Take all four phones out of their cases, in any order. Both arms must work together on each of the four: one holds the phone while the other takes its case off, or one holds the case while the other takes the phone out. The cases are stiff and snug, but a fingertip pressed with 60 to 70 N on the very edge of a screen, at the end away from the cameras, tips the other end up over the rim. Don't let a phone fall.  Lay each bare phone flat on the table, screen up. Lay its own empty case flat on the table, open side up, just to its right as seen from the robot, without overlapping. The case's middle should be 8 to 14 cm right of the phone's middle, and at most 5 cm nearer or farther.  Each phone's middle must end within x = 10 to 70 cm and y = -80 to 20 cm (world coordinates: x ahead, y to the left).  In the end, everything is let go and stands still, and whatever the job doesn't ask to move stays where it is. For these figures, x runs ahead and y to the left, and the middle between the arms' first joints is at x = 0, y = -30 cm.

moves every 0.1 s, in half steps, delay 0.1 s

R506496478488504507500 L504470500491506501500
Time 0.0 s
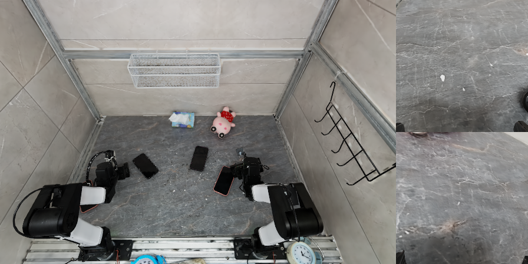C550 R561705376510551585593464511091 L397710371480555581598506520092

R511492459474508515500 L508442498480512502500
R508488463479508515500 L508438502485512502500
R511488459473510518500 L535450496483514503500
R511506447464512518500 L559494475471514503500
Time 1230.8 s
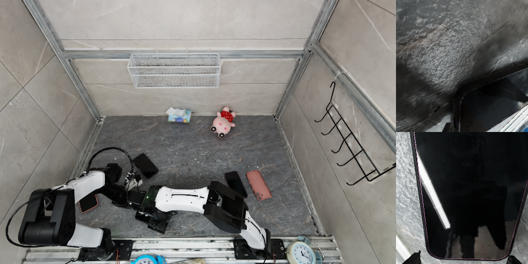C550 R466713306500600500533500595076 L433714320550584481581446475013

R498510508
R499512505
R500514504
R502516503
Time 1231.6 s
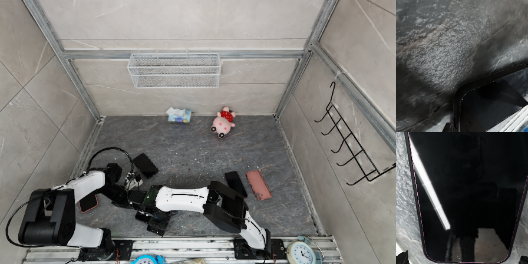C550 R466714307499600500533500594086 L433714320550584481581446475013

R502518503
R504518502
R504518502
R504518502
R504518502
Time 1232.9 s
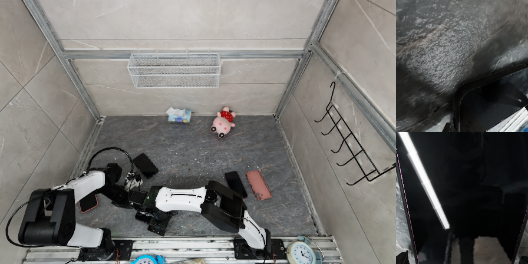C550 R466716307500600500533500595081 L433714320550584481581446475013

R499498498500500500492
hold
hold
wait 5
R498498501500500500511
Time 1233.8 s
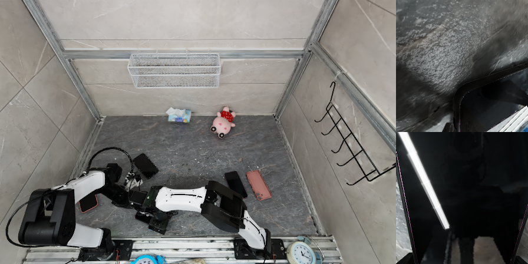C550 R466716307500600500533500595074 L433714320550584481581446475013

R498500501500500500511
R498498501500500500507
hold
R497498502
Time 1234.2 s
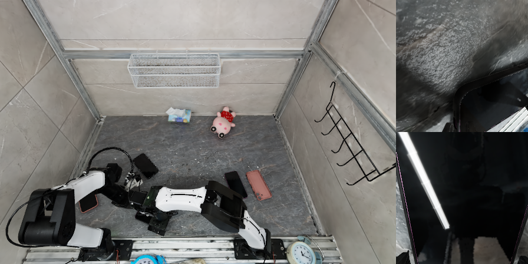C550 R466716307500600500533500595084 L433714320550584481581446475013

R497498502
hold
hold
hold
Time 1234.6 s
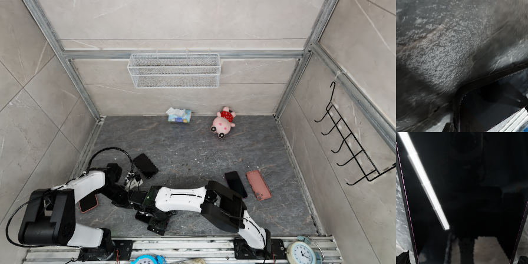C550 R466716307500600500533500595084 L433714320550584481581446475013

hold
R502494499
R502488499
R502486499
R500486500
R502488499
R502492499
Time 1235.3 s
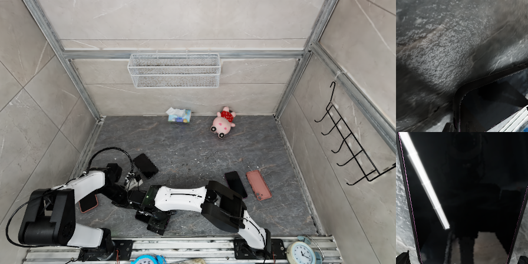C550 R465715307500600500533500595084 L433714320550584481581446475013

R503494501
R503494501
R502494499
R500494500
R500494500
R500494500
R500494500
R500494500
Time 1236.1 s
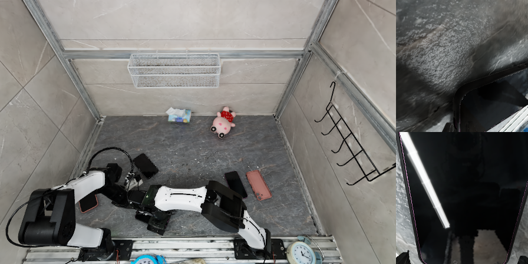C550 R466715307501600499533500595084 L433714320550584481581446475013

R498494501
R500494500
R500494500
R498494501
R500496500
R500496500
R500496500
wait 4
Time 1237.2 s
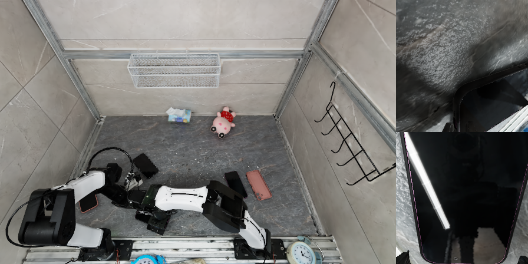C550 R466714307500600500533500595084 L433714320550584481581446475013

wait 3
R500502500500500500487
R500502500500500500487
R500502500500500500492
hold
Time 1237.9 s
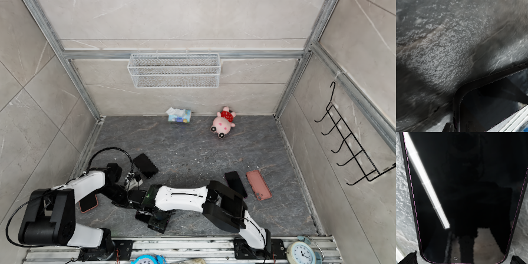C550 R466714307500600500533500595072 L433714320550584481581446475013

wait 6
R500504500
R500508500
R500510500
R500512500
R500514500499500498500
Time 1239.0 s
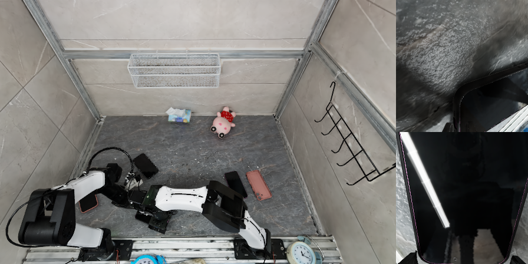C550 R466715307501600499532500595072 L433714320550584481581446475013

R503518498
R503520498500500496500
R508524498499500494500
R510528497498500492500
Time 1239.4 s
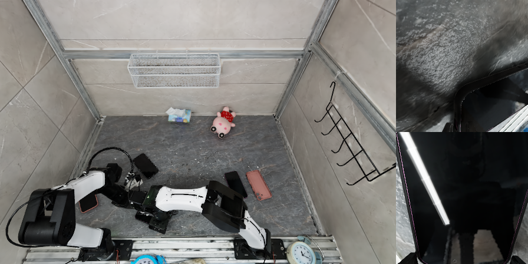C550 R467715307501600499532500595072 L433714320550584481581446475013

R512532497497500490500
R512532497497500490500
R512532497497500490500
R511532496497500490500
R511532496497500490500
R511532496497500490500
R511530496497500490500
R511530496497500490500
R511530496498500492500
R511530496498500492500 L499500494
R511530496498500492500 L499500487
R511530496497500490500 L498500480499498498500
R512530497497500490500 L498498485
R511530496497500490500 L499502491
R511530496498500492500 L500508496
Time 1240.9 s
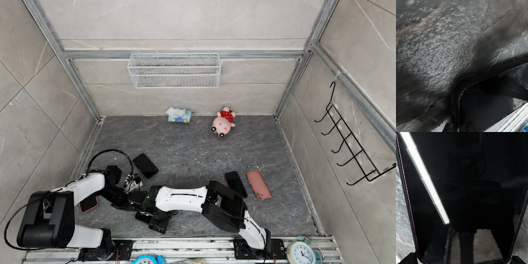C550 R467715307501600499532500595072 L433714317551584480581446476013

R511530496498500492500 L499508498
R511530496498500492500 L500504500
R511530496497500490500
R511530496497500490500
